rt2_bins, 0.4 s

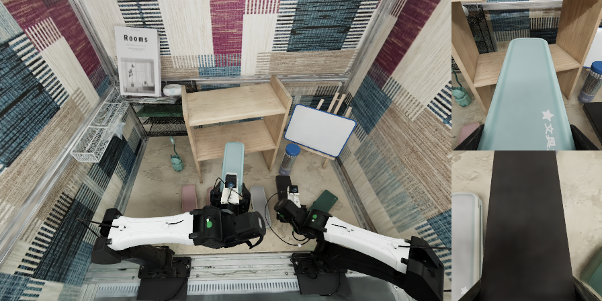R 204 -212 89, 68 -7 -73, -8 -100 2, 69. L 183 35 333, 96 -10 -24, -11 -99 -2, 74. Camera -129 48 897, 64 0 -77, -2 -100 -2

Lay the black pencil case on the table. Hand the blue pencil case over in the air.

0 121 121 97 128 128 121 179 123 122 92 129 132 127 164
